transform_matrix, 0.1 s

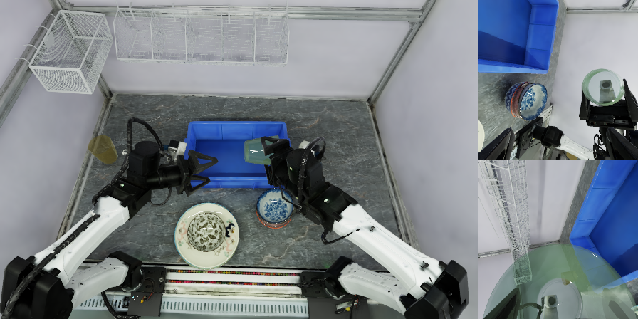R 305 -84 277, 82 45 -36, -31 -17 -93, 78. L 259 76 235, 35 -87 -35, 17 -31 94, 87. Camera -104 -15 930, 50 1 -86, 3 -100 1
right matrix: 0.486 -0.312 0.816 0.305 -0.874 -0.174 0.454 -0.084 0.000 -0.934 -0.357 0.277; gripper: 0.078
left matrix: 0.919 0.174 0.353 0.259 0.391 -0.308 -0.867 0.076 -0.042 0.935 -0.351 0.235; gripper: 0.087

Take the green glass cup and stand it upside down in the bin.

right matrix: 0.511 -0.223 0.830 0.311 -0.851 0.002 0.525 -0.044 -0.119 -0.975 -0.189 0.299; gripper: 0.037
left matrix: 0.927 0.074 0.367 0.269 0.373 -0.105 -0.922 0.074 -0.029 0.992 -0.125 0.281; gripper: 0.088
